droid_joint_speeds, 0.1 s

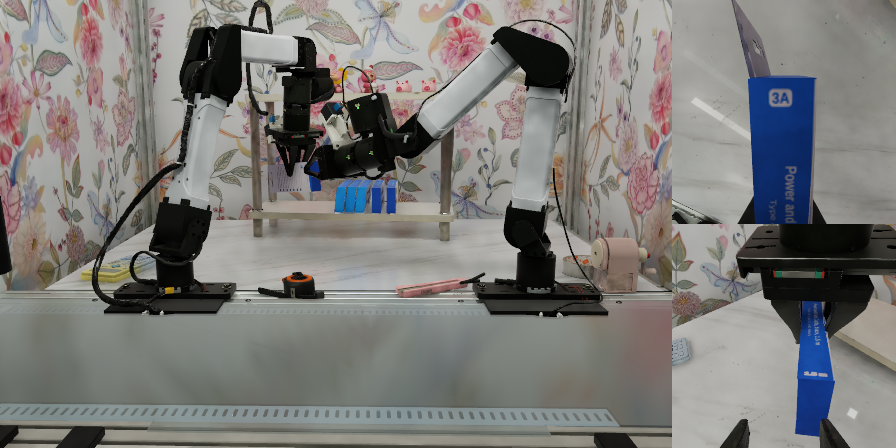R joints 70 84 42 27 25 8, 220 75 200, 69 68 -25, 69 -72 -2, 39. L joints -32 108 108 -86 -5 -69, 315 130 187, 9 6 -99, 61 -80 1, 21. Camera -1071 -17 333, 98 4 -19, 4 -100 -1

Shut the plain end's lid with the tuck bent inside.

[0.10, 0.11, 0.12, 0.04, 0.02, 0.14, 0.57, -0.01, 0.01, 0.02, 0.00, 0.00, -0.01, 0.80]
